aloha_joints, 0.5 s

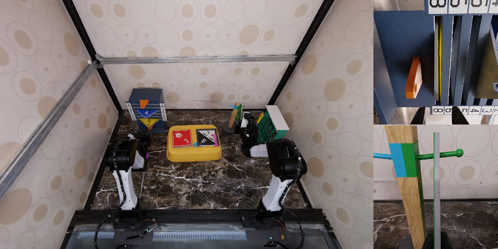R joints 5 109 47 55 6 0, 513 -282 149, 99 -3 -13, -3 -100 0, 5. L joints 1 120 35 86 3 -90, 474 307 102, 100 -4 -1, 1 0 100, 29. Camera -123 54 879, 64 0 -77, -1 -100 -1
[0.025, 2.102, 0.608, 1.495, 0.056, -1.567, 0.30, 0.086, 1.901, 0.821, 0.957, 0.102, 0.008, 0.05]

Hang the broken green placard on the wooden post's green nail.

[0.025, 2.102, 0.608, 1.495, 0.056, -1.567, 0.31, 0.102, 1.910, 0.822, 0.968, 0.128, 0.012, 0.00]
